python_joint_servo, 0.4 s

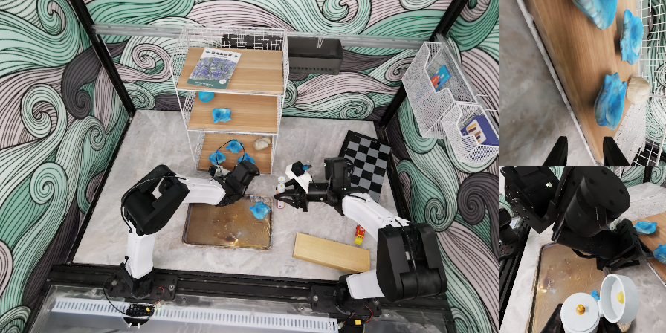R joints 11 83 41 -7 -65 -33, 271 -93 160, 10 94 -32, 96 -17 -21, 28. L joints -42 116 62 8 -27 -104, 407 32 42, 77 -9 -63, 59 -26 76, 31. Camera -132 -21 894, 56 3 -83, 6 -100 1
right.servo_j([0.192, 1.457, 0.722, -0.116, -1.130, -0.573])
right.gripper.move(0.028)
left.servo_j([-0.740, 2.022, 1.074, 0.148, -0.478, -1.812])
left.gripper.move(0.031)

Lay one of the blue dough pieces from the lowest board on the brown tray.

right.gripper.move(0.000)
left.servo_j([-0.688, 2.078, 1.166, 0.133, -0.441, -1.951])
left.gripper.move(0.032)
